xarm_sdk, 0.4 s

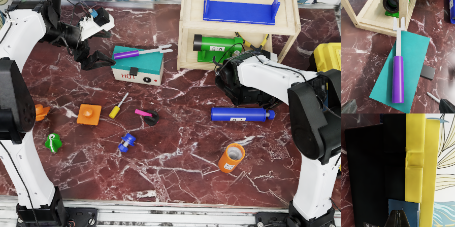R 335 -313 137, 25 -93 -26, 0 -27 96, 0. L 445 197 143, 17 -75 -64, -97 -22 0, 93. Camera -49 19 822, 41 0 -91, 2 -100 1
right.set_servo_cartesian([335.2, -313.0, 136.7, 105.3, -4.2, 14.0])
right.set_gripper_position(0)
left.set_servo_cartesian([444.6, 197.1, 142.7, 179.6, -50.1, -76.8])
left.set_gripper_position(850)

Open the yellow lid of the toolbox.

right.set_servo_cartesian([337.7, -320.3, 132.7, 104.2, -4.4, 17.0])
left.set_servo_cartesian([445.0, 197.1, 142.8, 179.8, -50.2, -77.0])
